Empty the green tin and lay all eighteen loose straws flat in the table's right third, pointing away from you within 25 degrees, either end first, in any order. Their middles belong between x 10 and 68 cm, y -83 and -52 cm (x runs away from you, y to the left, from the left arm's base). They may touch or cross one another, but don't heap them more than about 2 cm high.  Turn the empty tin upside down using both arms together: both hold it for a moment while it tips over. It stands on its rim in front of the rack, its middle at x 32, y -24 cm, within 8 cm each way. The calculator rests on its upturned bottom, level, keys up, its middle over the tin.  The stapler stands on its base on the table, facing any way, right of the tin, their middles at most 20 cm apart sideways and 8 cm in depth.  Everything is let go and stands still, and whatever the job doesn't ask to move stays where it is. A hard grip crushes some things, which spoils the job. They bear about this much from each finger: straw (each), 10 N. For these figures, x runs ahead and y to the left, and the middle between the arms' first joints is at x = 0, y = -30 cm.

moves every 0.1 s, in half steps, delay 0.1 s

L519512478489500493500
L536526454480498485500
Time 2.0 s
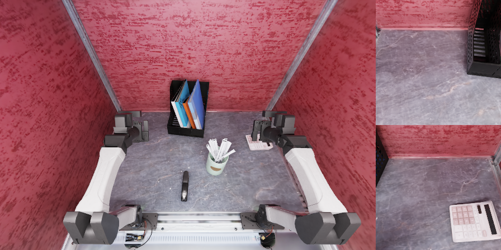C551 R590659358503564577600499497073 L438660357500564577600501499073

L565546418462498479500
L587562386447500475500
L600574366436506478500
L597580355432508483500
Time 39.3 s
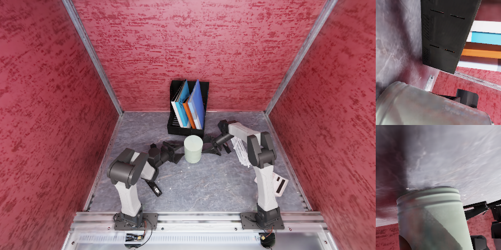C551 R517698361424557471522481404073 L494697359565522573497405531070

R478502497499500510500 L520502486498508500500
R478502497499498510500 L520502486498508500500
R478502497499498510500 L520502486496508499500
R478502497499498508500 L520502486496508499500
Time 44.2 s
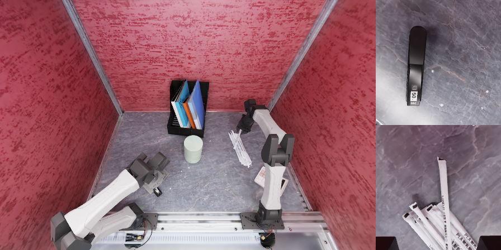C551 R585701393506595530584511448025 L466689306491594533569482570064

R551520589524510457500
R533552589512486465500
R516568567505478478500
R509568537500480484500
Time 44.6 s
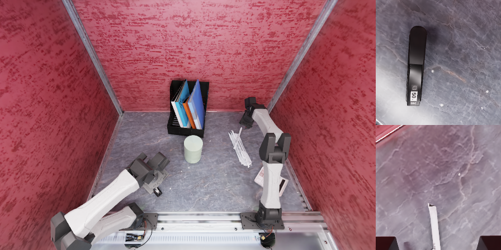C551 R594707407523589540585501447025 L466689306491594533569482570064

R506548517501488490500
R503536510505492493500
R501532504502496496500
R500528500
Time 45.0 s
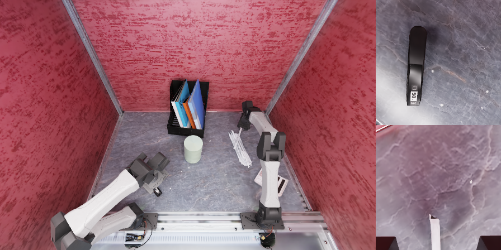C551 R595715408524588540588498452025 L466689306491594533569482570064

R499518504
R498522502
R499522496
R499520492
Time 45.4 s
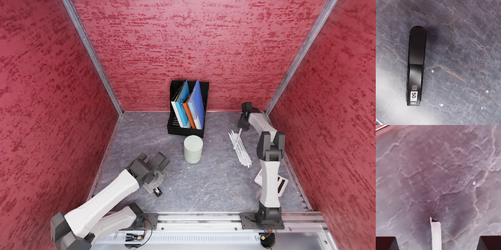C551 R595716410524587542588499452025 L466689306491594533569482570064

R499514494
R499514492
R499512492
R499512492496500498495
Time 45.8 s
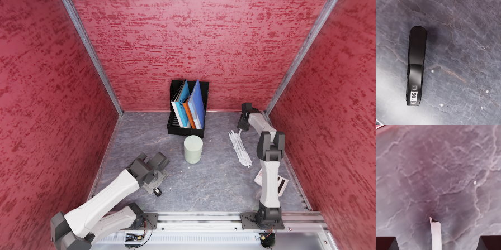C551 R595717410524587542588499452025 L466689306491594533569482570064

R499510492496500498495
R499506496498500498495
R499506496
R496502498
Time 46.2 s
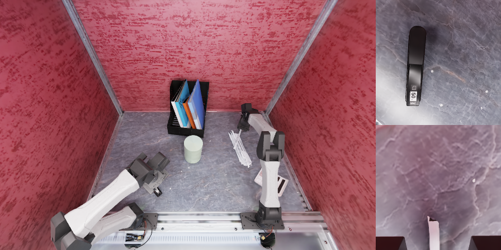C551 R596718409524588541588498452018 L466689306492594533569481570064

hold
R496498501
R498498502
R500498502502500500495
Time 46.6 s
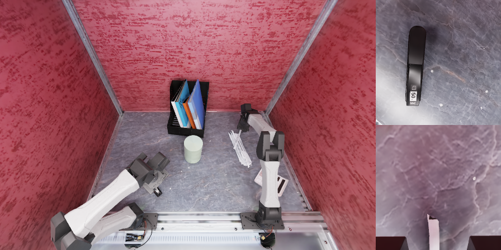C551 R595719408525588541588498452017 L466689306492594533569481570064

R500498502500500500495
hold
hold
hold
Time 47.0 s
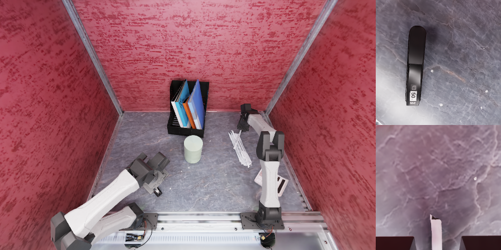C551 R595719409525588541588498452010 L466689306492594533569481570064

hold
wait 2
R500496500
hold
hold
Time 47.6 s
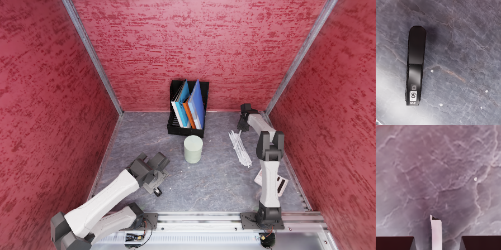C551 R595719409525588541588498452010 L466689306492594533569481570064

hold
hold
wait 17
R500498502502500500496 L475502509508500513500
L449506518517502528500
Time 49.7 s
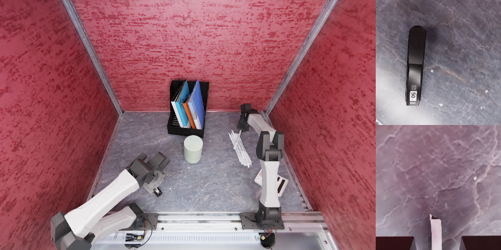C551 R595719409525588541588497452009 L466689306492594533569481570064

R502488500504498501500 L422526528524502549500
R502478500506498499500 L403544536528502564500
R504470499506496499500 L404564544527502570500
R505462495506494497500 L415572554529502570500
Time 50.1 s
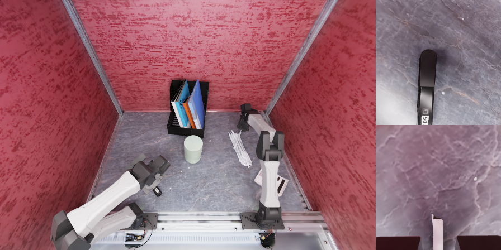C551 R595719408525588541588497453005 L454696309469585541573494568064

R513458494508482497500 L445578549524502551500
R523458493510474497500 L473578541521504529500
R531464496512464500500 L493568535519502510500
R536472503512456502500 L502560529518502502500
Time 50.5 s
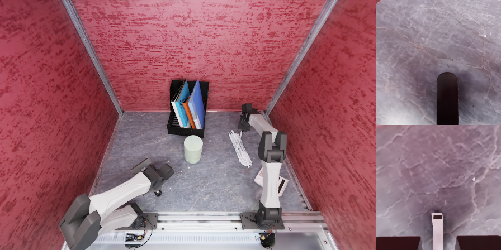C551 R596715406522587545593496462005 L446710312451575545574509566064

R544478506514454502500 L507542527516502498500
R544482506516450502500 L507530523514500498500
R534484504516452502500 L507520521512500498500
R525482507518452500500 L504518517508500499500
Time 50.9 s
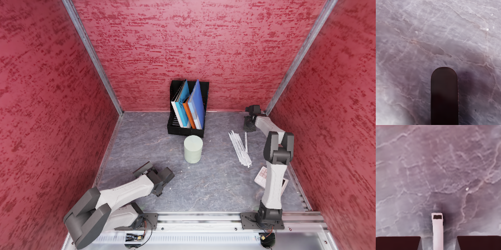C551 R604716405512586550598497481005 L447717314452573548575505566064

R515484510518462500500 L501512510506500501500
R509486511518470502500 L497506508
R507490511516476502500 L495502505
R507494509514482502500 L494500503
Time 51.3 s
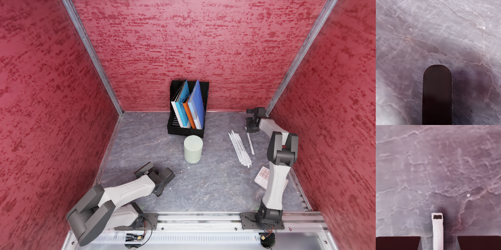C551 R606717406504583555600498496005 L448719315453573550575503566064

R507496505512486502500 L492500503
R508498503510490503500 L492500501
R506494503508492503500 L492500501501500504460
R506490503508496503500 L494500501501500504460
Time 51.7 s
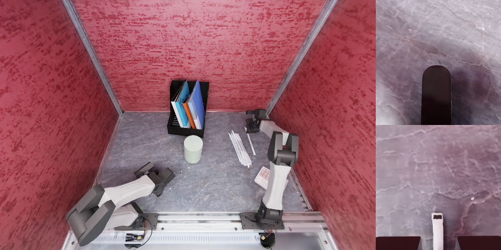C551 R606719407501582558600498501005 L447719315453572550575503566053

R506492501506496503500 L496500501502500502460
R504492499 L498500500500500502468
R504492497 L498500500500500500470
R504492497 L498500500500500500470
